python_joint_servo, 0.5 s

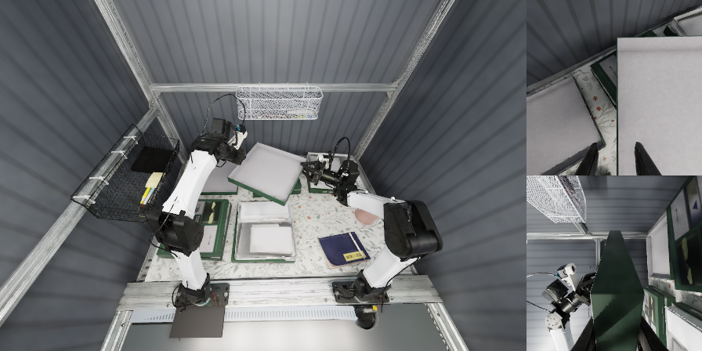R joints 7 103 57 45 -53 89, 447 -114 247, 49 87 -1, -1 0 -100, 30. L joints -13 109 119 -57 10 12, 483 164 289, 60 -31 -74, -48 -88 -2, 29. Camera -46 68 798, 63 0 -78, -1 -100 -1
right.servo_j([0.119, 1.791, 0.996, 0.785, -0.932, 1.548])
right.gripper.move(0.030)
left.servo_j([-0.230, 1.910, 2.071, -0.998, 0.170, 0.210])
left.gripper.move(0.029)

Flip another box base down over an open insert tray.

right.servo_j([0.108, 1.741, 0.987, 0.746, -0.914, 1.423])
right.gripper.move(0.000)
left.servo_j([-0.062, 1.837, 2.006, -1.061, 0.186, 0.220])
left.gripper.move(0.030)
